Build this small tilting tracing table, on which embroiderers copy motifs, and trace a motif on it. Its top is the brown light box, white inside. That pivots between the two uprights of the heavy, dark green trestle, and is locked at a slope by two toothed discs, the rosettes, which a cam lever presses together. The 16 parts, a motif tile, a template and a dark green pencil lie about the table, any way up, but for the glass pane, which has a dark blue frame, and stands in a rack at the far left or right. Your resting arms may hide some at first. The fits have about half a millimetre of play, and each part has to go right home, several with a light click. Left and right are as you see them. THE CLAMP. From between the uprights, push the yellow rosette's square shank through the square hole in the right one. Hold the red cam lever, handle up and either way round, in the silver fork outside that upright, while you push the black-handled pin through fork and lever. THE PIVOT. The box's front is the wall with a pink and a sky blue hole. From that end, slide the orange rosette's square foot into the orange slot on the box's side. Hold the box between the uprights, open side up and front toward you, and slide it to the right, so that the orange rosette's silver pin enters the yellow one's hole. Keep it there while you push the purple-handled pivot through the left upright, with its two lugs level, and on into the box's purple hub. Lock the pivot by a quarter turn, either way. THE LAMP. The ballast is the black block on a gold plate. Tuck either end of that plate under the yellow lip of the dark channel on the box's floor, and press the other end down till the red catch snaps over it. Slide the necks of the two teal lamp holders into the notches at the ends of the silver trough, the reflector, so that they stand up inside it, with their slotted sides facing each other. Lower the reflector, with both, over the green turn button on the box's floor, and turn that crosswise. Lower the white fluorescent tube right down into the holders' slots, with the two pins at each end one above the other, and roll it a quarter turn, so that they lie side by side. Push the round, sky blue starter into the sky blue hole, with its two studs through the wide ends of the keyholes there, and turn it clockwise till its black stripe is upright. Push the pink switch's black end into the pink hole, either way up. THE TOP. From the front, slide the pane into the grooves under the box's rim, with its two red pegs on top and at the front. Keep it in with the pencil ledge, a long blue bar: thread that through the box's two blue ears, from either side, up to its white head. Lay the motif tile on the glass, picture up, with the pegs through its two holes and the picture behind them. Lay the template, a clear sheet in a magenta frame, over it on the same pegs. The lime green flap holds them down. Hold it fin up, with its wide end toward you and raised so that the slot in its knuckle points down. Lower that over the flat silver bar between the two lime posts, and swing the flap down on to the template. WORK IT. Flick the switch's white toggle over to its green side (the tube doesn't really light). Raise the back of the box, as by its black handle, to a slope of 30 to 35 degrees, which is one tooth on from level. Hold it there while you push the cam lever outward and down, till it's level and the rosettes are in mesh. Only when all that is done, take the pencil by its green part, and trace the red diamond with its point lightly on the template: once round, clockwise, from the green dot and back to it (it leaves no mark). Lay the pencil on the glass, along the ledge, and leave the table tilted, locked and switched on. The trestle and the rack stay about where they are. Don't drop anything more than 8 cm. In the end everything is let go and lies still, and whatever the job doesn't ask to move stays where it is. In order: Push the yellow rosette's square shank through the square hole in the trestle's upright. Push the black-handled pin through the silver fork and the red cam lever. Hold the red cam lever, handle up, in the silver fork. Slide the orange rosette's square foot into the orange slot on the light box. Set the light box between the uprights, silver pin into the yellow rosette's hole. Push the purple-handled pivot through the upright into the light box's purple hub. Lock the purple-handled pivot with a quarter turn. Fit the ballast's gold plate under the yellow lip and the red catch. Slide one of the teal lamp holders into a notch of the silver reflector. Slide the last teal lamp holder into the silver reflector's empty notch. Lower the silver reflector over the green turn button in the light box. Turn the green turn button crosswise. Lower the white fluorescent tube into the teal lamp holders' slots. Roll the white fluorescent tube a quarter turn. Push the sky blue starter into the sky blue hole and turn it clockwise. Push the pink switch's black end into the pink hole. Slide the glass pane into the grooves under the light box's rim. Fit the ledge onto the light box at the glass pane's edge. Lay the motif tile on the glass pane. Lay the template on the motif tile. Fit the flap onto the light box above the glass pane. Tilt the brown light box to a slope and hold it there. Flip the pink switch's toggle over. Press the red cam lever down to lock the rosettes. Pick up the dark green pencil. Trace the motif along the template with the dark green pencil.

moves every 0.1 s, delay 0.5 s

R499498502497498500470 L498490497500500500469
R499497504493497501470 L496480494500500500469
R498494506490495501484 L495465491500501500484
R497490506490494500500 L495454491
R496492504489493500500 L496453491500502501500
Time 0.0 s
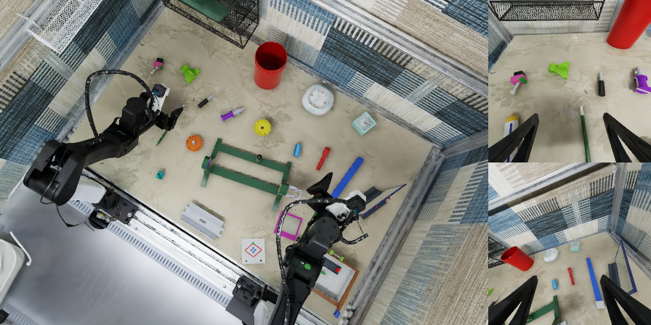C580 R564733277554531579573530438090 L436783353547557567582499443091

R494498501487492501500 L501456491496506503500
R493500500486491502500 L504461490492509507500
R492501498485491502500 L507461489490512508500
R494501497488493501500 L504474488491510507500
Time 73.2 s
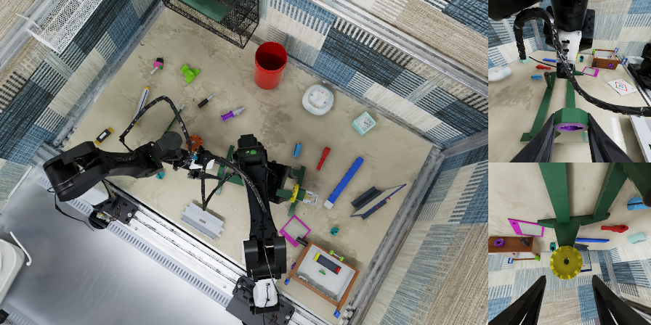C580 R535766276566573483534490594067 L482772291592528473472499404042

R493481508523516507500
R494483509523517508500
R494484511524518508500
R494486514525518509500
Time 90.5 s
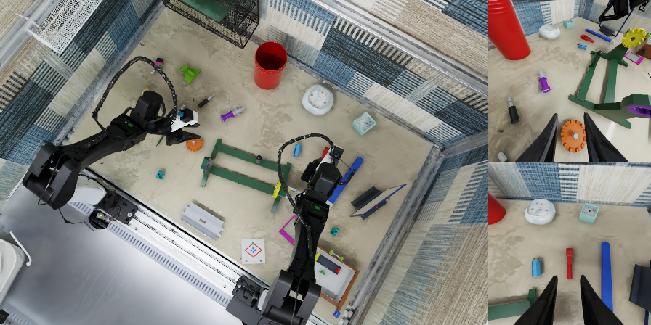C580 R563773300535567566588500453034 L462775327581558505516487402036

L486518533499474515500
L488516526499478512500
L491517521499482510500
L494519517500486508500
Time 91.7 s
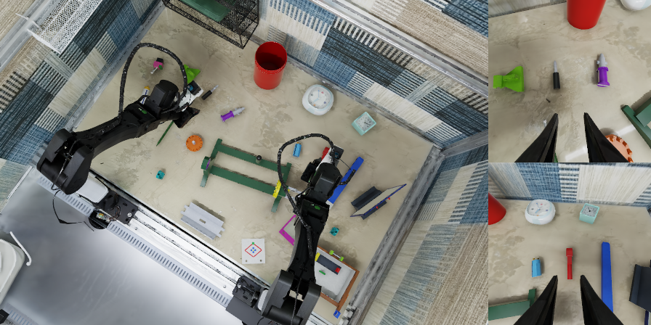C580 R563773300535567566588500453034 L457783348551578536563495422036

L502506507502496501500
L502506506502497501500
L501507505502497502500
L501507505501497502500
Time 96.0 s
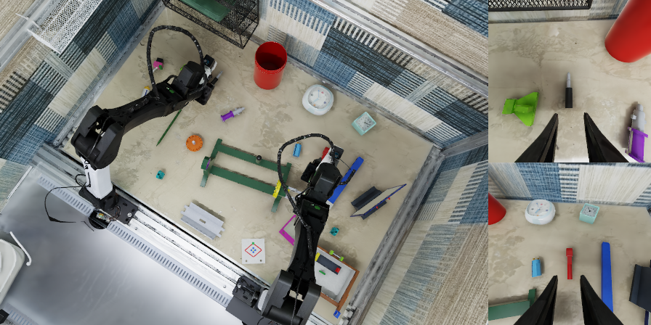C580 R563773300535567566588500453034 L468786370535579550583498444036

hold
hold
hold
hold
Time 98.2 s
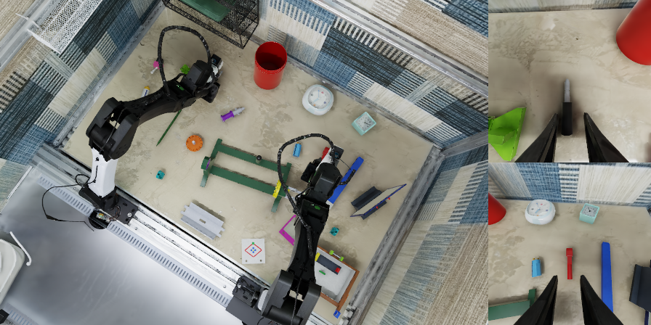C580 R563773300535567566588500453034 L472796375534580549583498445036

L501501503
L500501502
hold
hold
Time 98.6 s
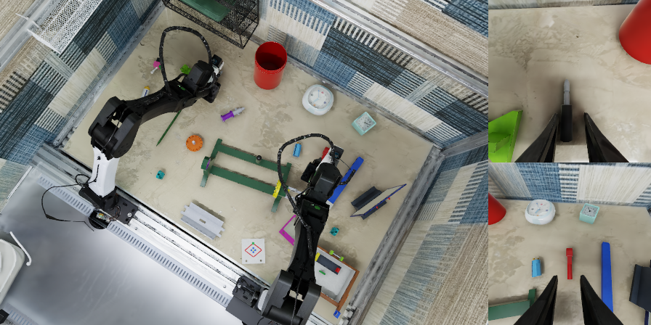C580 R563773300535567566588500453034 L472797376534580549583498444036

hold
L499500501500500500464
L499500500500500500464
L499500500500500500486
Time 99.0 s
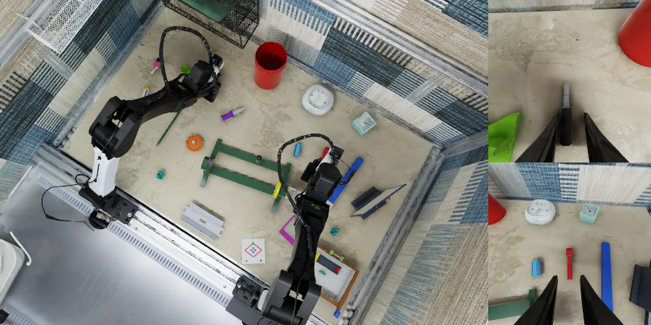C580 R563773300535567566588500453034 L473797377535579550583498444036

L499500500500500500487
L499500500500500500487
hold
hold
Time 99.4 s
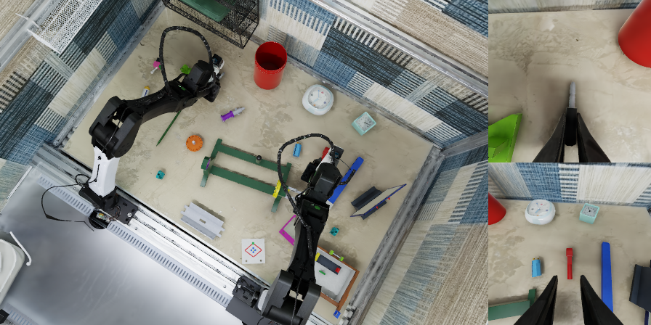C580 R563773300535567566588500453034 L473797377535579550583498444014

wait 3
R502482514502498501500
R503464529504497503500
R503447540506495504500
R500445540506494506500
R495453531503493508500
R492459526500493510500
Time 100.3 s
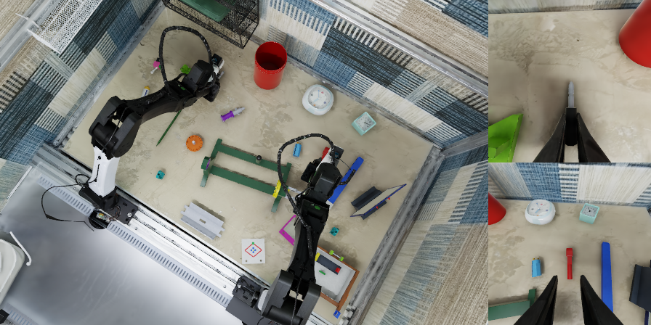C580 R563773300535567566588500453034 L473797377535579550583499445014

R489460521499492511500
R487457519499492511500
R489493507497495508500
R492530496494498506500
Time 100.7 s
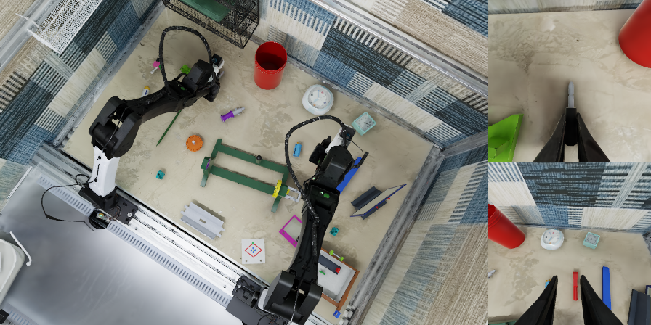C580 R566749315531557576590507458034 L473797377535579550583498445014

R494550491490499506500
R496549487492501503500
R499534488497502499500
R500539484498503498500
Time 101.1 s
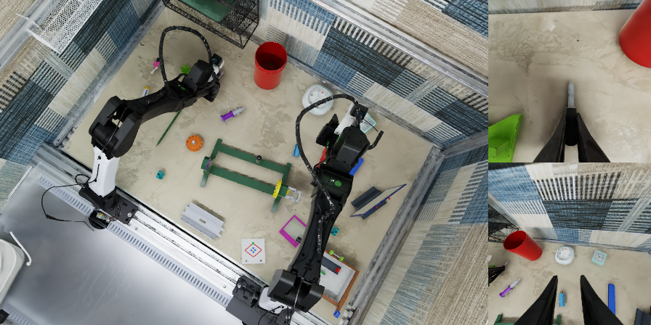C580 R564731323524552582592514464034 L473797377535579550583498445014

R502522487499503497500
R503512487502503495500
R504509486504504494500
R503520480502504494500
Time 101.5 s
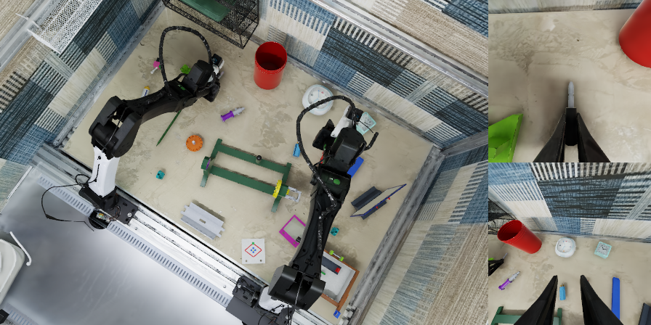C580 R563744321521561577592515464034 L473797377535579550583499445014

R503515485501504495500
R503515485501503494500
R503515483501503494500
R502523477500504494500
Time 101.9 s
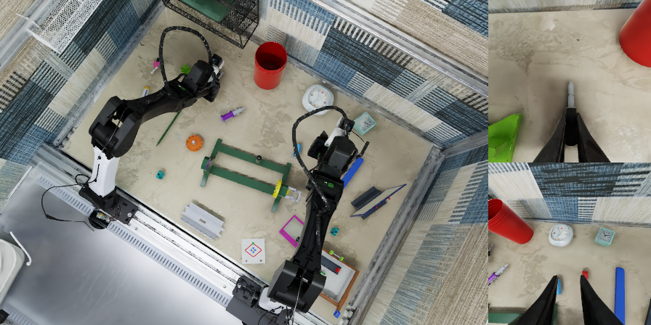C580 R562759315522565573591513461034 L473797377535579550583499445014

R502515483500503494500
R503515483501503494500
R503512484501503493500
R502515481501503494500
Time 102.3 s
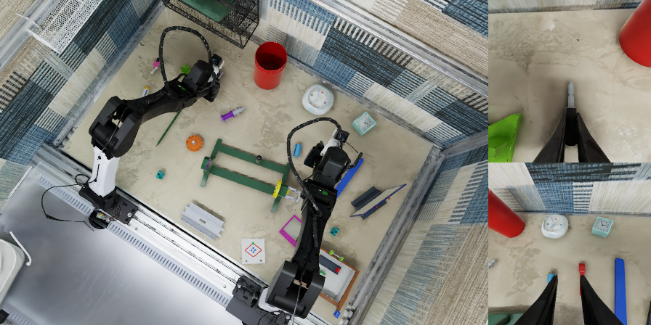C580 R562768310525566571590510458034 L473797377535579550583499445014

R502514483500503494500
R504505489501502495500
R505502495502501495500
R506502498502501496500
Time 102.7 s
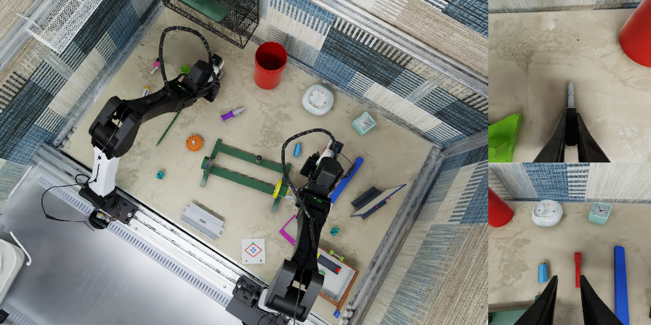C580 R561778303529567568589507456034 L473797377535579550583499445014

R504507498501501496500
R504511497499501497500
R504515496498501498500
R503518495497501498500
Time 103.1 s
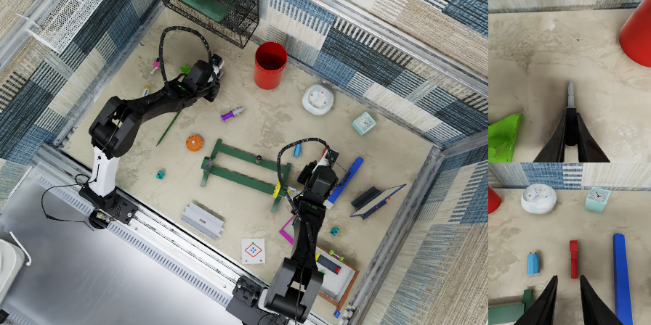C580 R561783300531568567589504454034 L473797377535579550583499445014

R503520494497501498500
R503520494496502498500
R503517494497501499500
R502513494497501499500
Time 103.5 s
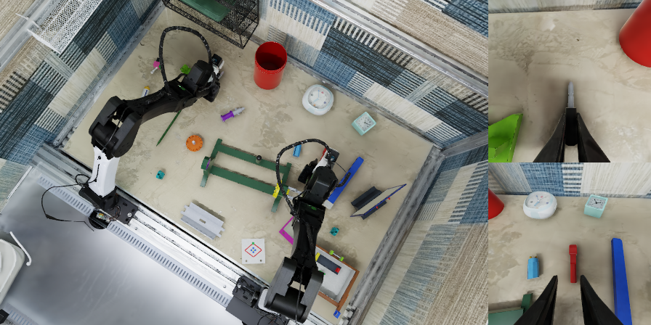C580 R562783301533565569589504454034 L473797377535579550583499445014

R502511494497501499500
R502511494497501499500
R501511494497501499500
R501511494497501499500
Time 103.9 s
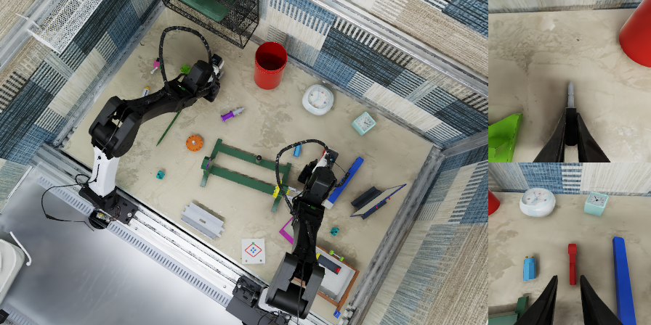C580 R562786301534565568589503454034 L473797377535579550583499445014

R501510494497501500500
R501507496
R501503498
hold
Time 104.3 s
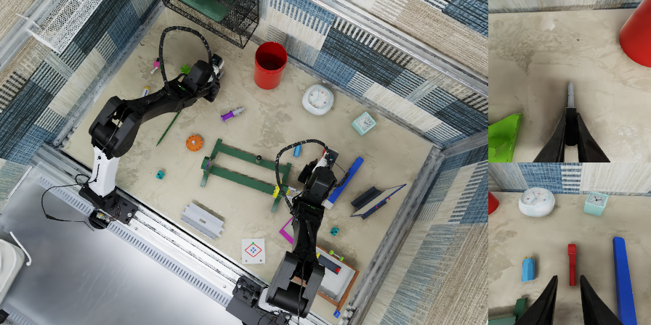C580 R562786301534564568589503454034 L473797377535579550583499445014

hold
hold
hold
hold
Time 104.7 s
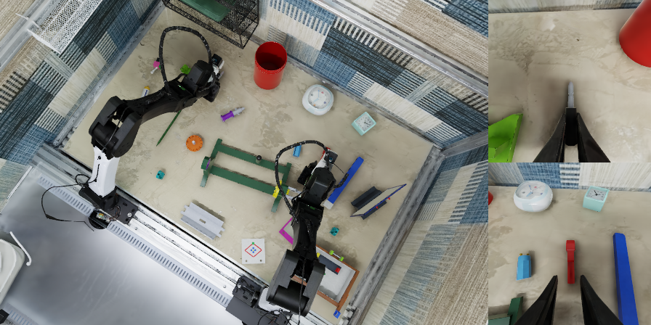C580 R562788300535566567588501453034 L473797377535579550583499445014

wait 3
R504508507499499500500
R507514512
R509513515
R509504519502499498500
R509494523505499497500
R509491523506499497500
R508493520505499498500
R506492515504499498500
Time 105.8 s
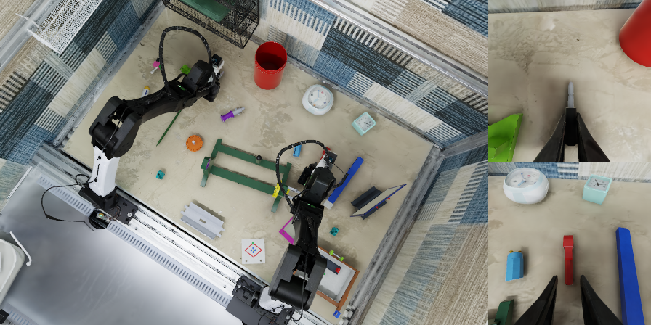C580 R563794299534569564588500453034 L473797377535579550583499445014

R506492515504499498500
R506492515504499498500
R506494517504499499500
R506495516504499499500
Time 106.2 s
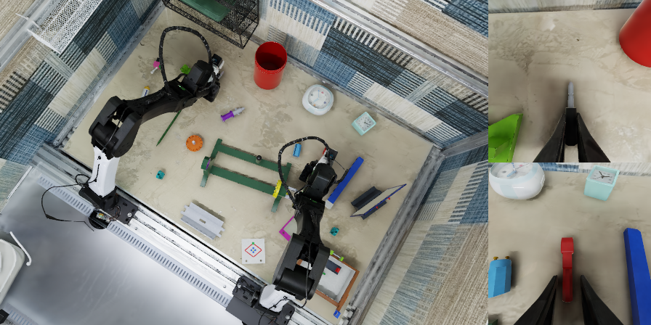C580 R565798303534569563588499453034 L473797377535579550583499445014

R505495514503500499500
R503495510
R502495508
R501495507
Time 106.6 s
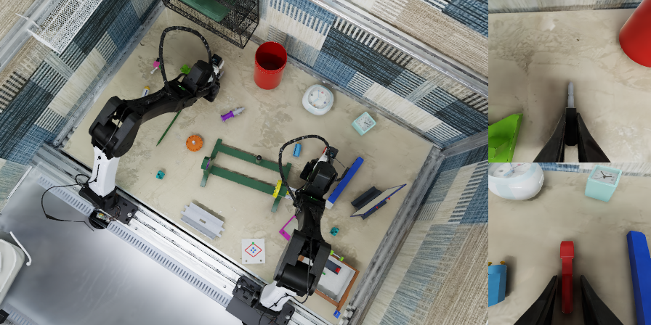C580 R566799305535569564588499453034 L473797377535579550583499445014

R501495507
R501495507
R501496506
R500496504
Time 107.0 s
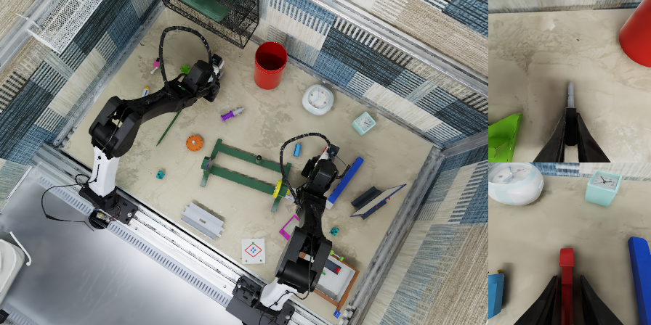C580 R567799306535568565588499453034 L473797377535579550583499445014

R500497502
hold
hold
R500499500501499500467
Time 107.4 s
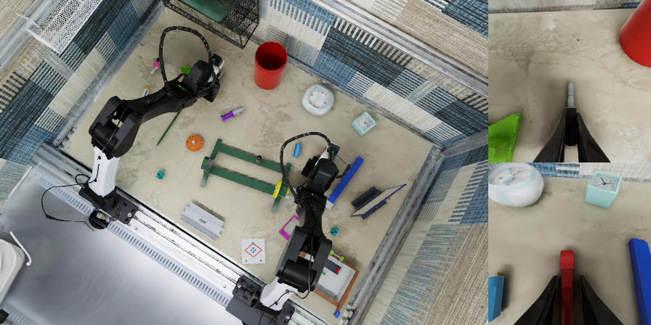C580 R568799307535567565588499453034 L473797377535579550583499445014

R500499500501499500467
R499500500501499500488
R499500501501500500489
R499500501500500500489
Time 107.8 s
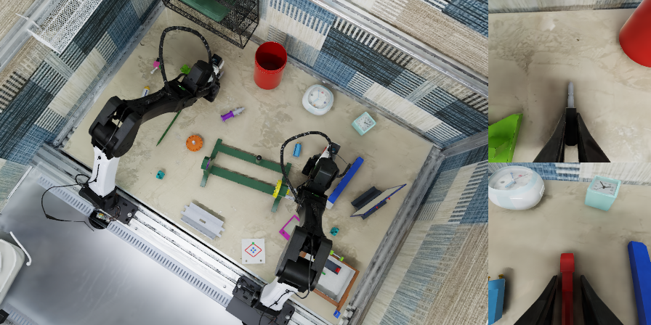C580 R568798308536567566588499453034 L473797377535579550583499445014

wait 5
R500488500
R500478500
R498458497498501505490
R496440493495503509490
R492431487493505514490
R487436478490507518490
R480457462485509523490
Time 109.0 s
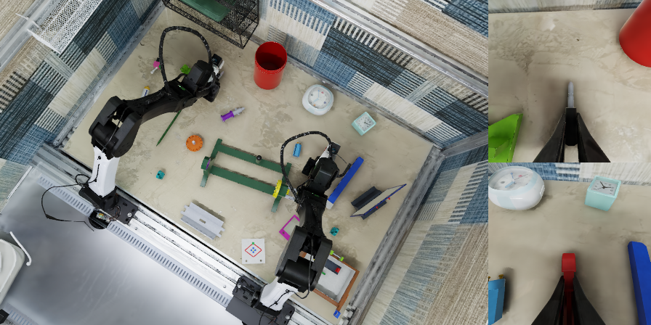C580 R568798308535567565588499453013 L473797377535579550583499445014

R475475450480510526490
R471481443478512527490
R468477442479512527490
R467473444482513526490
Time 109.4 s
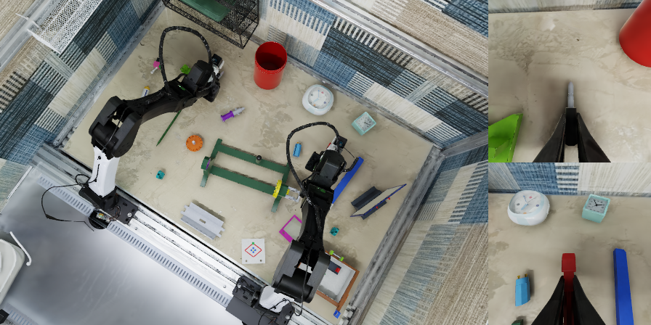C580 R568778309532571563587505450013 L473797377535579550583499445014

R467470445484514525490
R474478456488511519490
R474480459488512519490
R473480459488513520490
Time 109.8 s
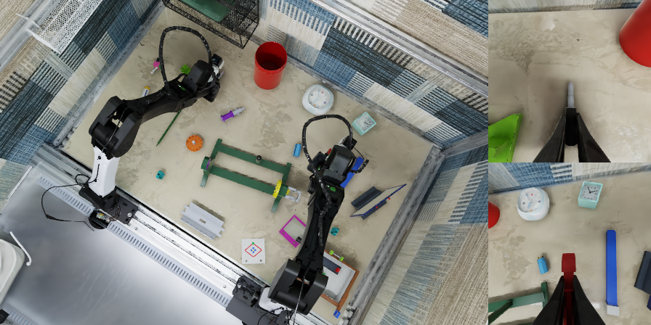C580 R563772300521585549580513442013 L473797377535579550583499445014

R472478460489516522490
R472478461489518523490
R471480464489519523490
R471479467489519523490
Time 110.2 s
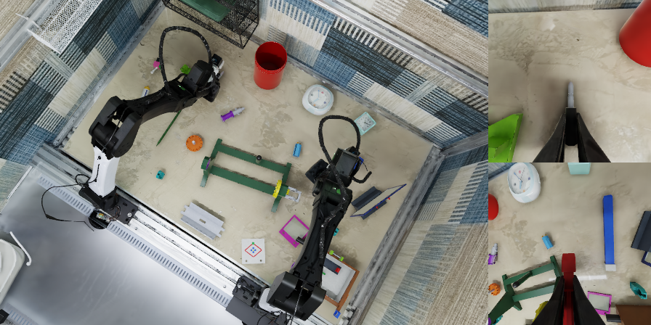C580 R556765289508593535570520431013 L473797377535579550583499445014

R472482472490519523490
R473485474490520524490
R474489478489521524490
R475492482489521524490
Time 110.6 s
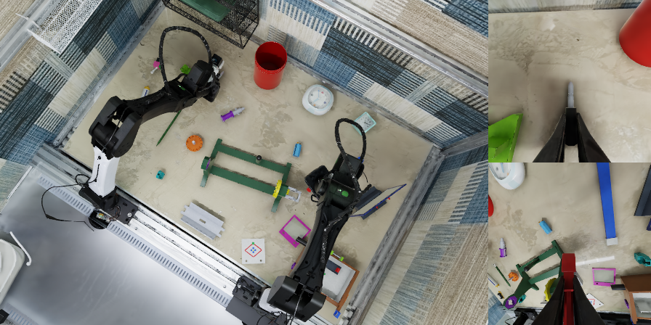C580 R551761281495597526555524420013 L473797377535579550583499445014

R477494487489521524490
R479497489488521525490
R480497490488521525490
R480495491487521525490
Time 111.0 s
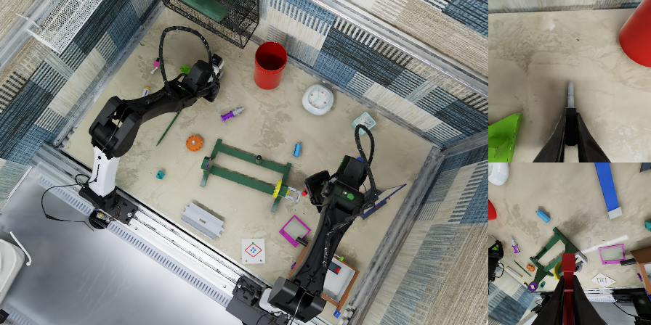C580 R545756276479595522531527409013 L473797377535579550583499445014

R480493492487521524490
R480493493487521524490
R481494493486521525490
R482494493486521525490
